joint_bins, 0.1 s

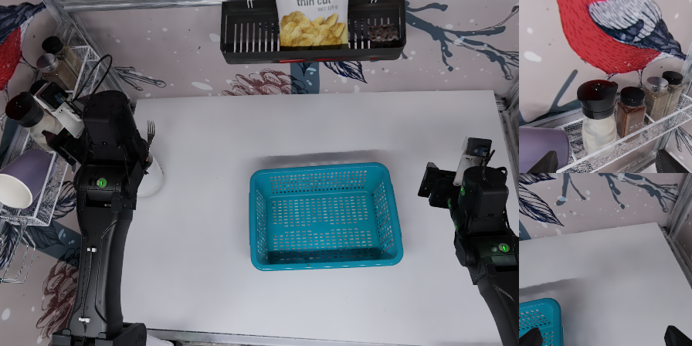R joints 7 71 66 -25 11 9, 392 -292 276, 85 -8 -52, -12 -99 -5, 85. L joints -1 92 111 -38 -63 -17, 391 441 469, 45 88 -15, 89 -46 1, 69. Camera -1 -2 1057, 44 12 -89, 6 -99 -10

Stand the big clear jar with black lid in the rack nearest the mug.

128 128 128 128 128 128 248 128 128 128 128 128 128 202
